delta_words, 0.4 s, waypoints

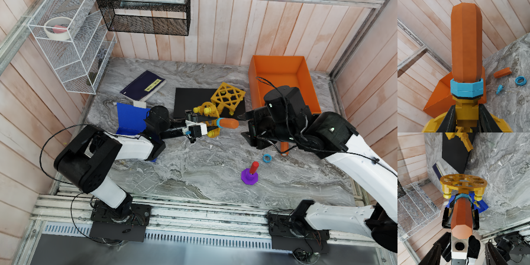R 136 585 383, -49 69 53, 21 69 -70, 48. L 58 677 451, 98 -2 18, 14 66 -73, 22. Camera 894, 1 85 52, 100 -1 0

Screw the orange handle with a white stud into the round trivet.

R left 1 near 1 tipaway 2 ccw 4 tipright 2 L left 2 down 11 away 4 tipnear 19 ccw 5 tipleft 2 close 22
